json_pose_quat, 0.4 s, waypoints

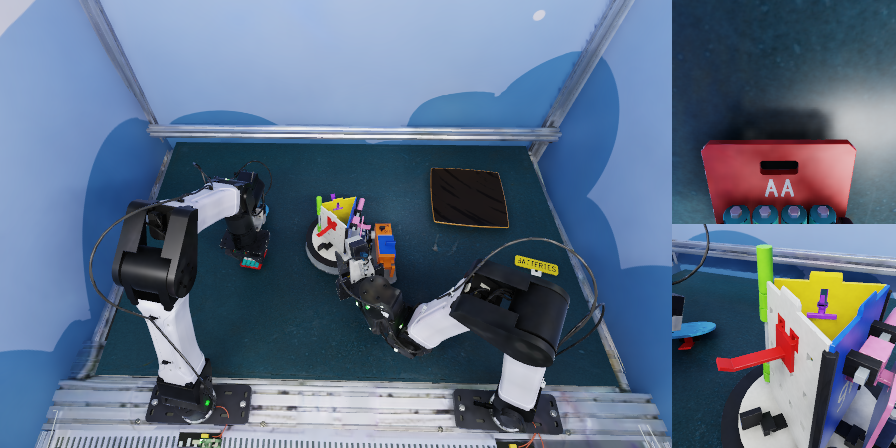R 297 17 118, 90 40 -17, 40 -92 -1, 30. L 333 251 27, -4 1 -100, -16 -99 0, 42. Camera -123 27 847, 57 2 -82, 2 -100 0
{"right": {"position": [0.297, 0.017, 0.118], "rotation": [0.136, -0.749, -0.155, -0.629], "gripper": 0.030}, "left": {"position": [0.333, 0.251, 0.027], "rotation": [0.004, -0.997, 0.081, 0.019], "gripper": 0.042}}

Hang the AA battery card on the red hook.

{"right": {"position": [0.297, 0.018, 0.118], "rotation": [0.138, -0.750, -0.155, -0.628]}, "left": {"position": [0.334, 0.250, 0.047], "rotation": [0.006, -0.997, 0.078, 0.003], "gripper": 0.030}}
